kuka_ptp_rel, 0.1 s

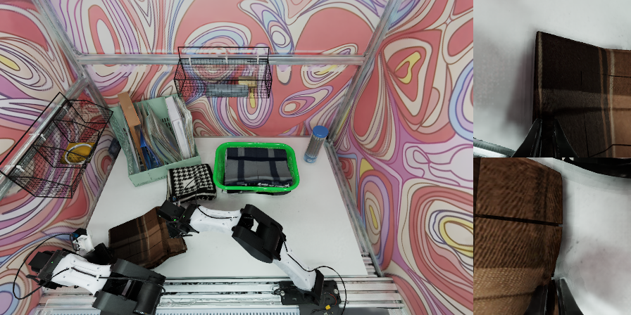R joints 66 130 97 -30 2 40, 225 181 22, 23 39 -89, 46 -85 -26, 9. L joints 75 48 27 -62 31 37, 117 398 69, 53 -3 -85, 49 -81 34, 9. Camera -116 -60 888, 63 0 -78, 0 -100 -1

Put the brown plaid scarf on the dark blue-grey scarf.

R: PTP_REL {A1 0.01, A2 0.01, A3 0.14, A4 -0.15, A5 0.03, A6 0.03}
R: GRIP(0.0)
L: PTP_REL {A1 -0.08, A2 -0.34, A3 0.05, A4 -0.03, A5 -0.05, A6 0.00}
L: GRIP(0.0)
